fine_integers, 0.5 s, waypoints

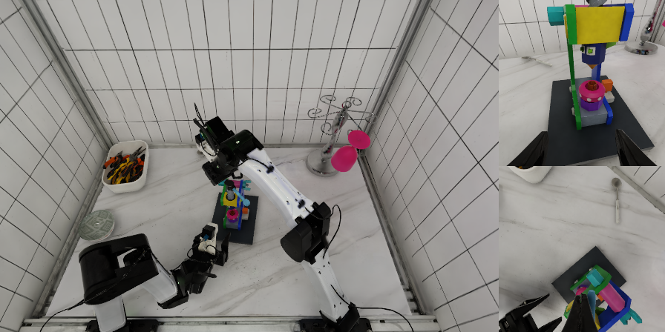R 393 41 249, 37 33 -87, 66 -75 0, 0. L 271 41 85, 93 -29 -21, -30 -95 0, 62. Camera -126 -65 893, 65 0 -76, 0 -100 -1
39308,4077,24909,-26838,-10089,-7185,0,27100,4078,8483,22812,-3535,18427,6237

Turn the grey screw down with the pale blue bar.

40772,2723,23569,-27294,-9670,-7024,0,27105,4082,8486,22812,-3534,18427,6358
